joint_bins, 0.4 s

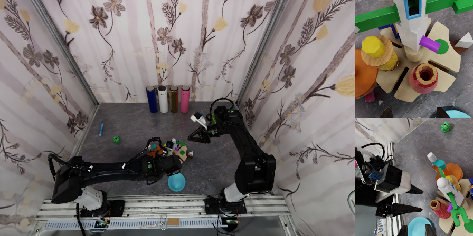R joints 4 88 78 -80 -65 -53, 249 -132 257, -6 90 -42, 82 -19 -54, 17. L joints -72 90 63 -35 -32 -44, 197 -21 127, 64 -22 -74, -35 -94 -3, 42. Camera -141 -59 877, 64 -1 -77, -2 -100 0

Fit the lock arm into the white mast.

128 128 128 128 128 128 43 141 92 142 94 142 141 106
